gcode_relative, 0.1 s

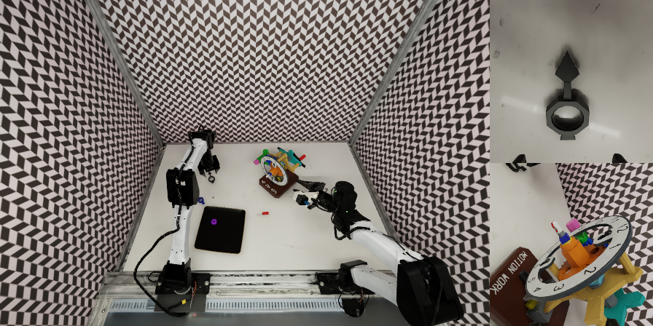R 315 -147 187, 68 70 -24, 52 -23 82, 37. L 478 247 59, 0 -1 -100, 38 -92 1, 52. Camera -120 56 881, 63 1 -78, 0 -100 -2

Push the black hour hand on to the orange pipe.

T1 G91 G1 X0.0 Y0.0 Z0.0 A0.0 B0.0 C0.0 S36.8
T2 G91 G1 X1.9 Y0.0 Z-5.1 A0.0 B-0.5 C0.1 S52.8
